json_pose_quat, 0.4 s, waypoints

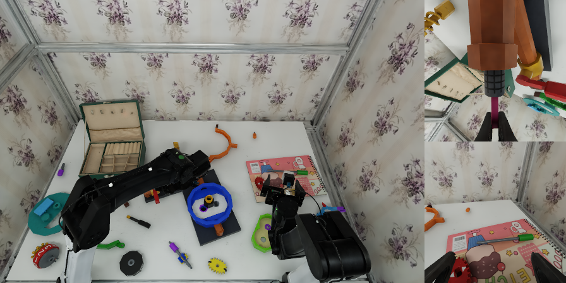R 347 -324 114, 96 -24 -12, -24 -97 2, 89. L 359 112 138, 53 55 -65, -84 22 -49, 6. Camera -113 -62 867, 65 -1 -76, 0 -100 2
{"right": {"position": [0.347, -0.324, 0.114], "rotation": [0.088, 0.743, -0.084, 0.659], "gripper": 0.089}, "left": {"position": [0.359, 0.112, 0.138], "rotation": [0.417, -0.624, 0.661, 0.019], "gripper": 0.006}}

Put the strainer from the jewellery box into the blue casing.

{"left": {"position": [0.362, 0.102, 0.128], "rotation": [0.418, -0.625, 0.659, 0.016], "gripper": 0.000}}
